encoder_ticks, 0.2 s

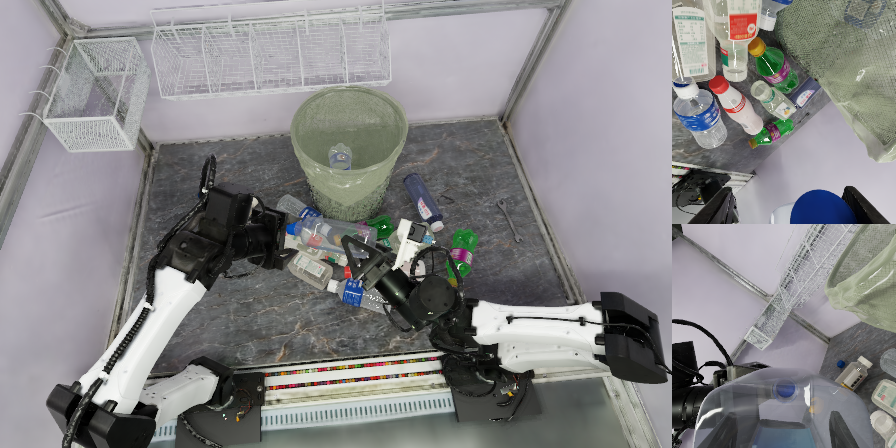R joints 70 62 28 42 33 51, 205 -14 298, 80 59 12, 41 -38 -83, 57. L joints -29 66 67 -47 20 -100, 251 100 257, 39 -62 -68, 75 -22 63, 62. Camera -110 32 940, 48 -2 -87, -9 -100 -2
2843,2750,2365,2530,2418,2629,57,1724,2799,2809,1509,2276,906,62

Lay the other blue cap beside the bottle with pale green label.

2737,2705,2284,2590,2229,2735,16,1762,2736,2707,1654,2413,886,62
